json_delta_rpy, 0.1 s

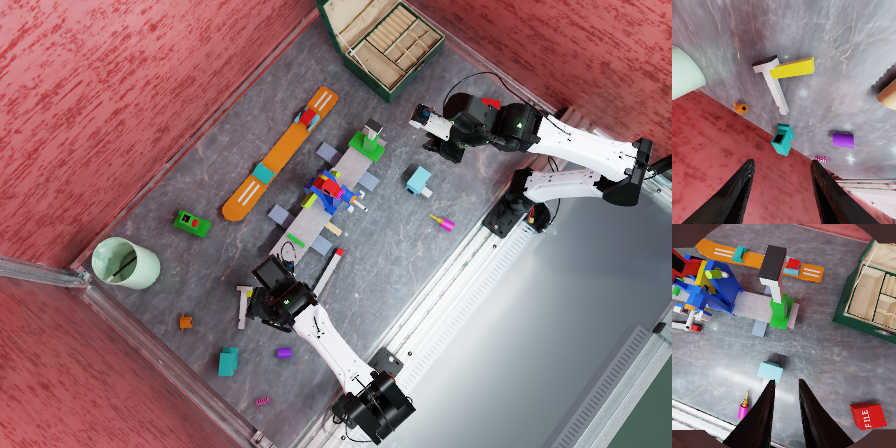R 257 -211 203, 52 19 -83, 34 -94 0, 22. L 298 335 123, 27 45 -85, -86 -29 -43, 55. Camera 149 255 1323, 13 -16 -98, -77 -64 0

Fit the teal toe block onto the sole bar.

{"right": {"grip": 0.25}, "left": {"position": {"x": 2.4, "y": 10.1, "z": -2.1}, "rotation": {"roll": 0.1, "pitch": 1.6, "yaw": 1.6}, "grip": 0.62}}
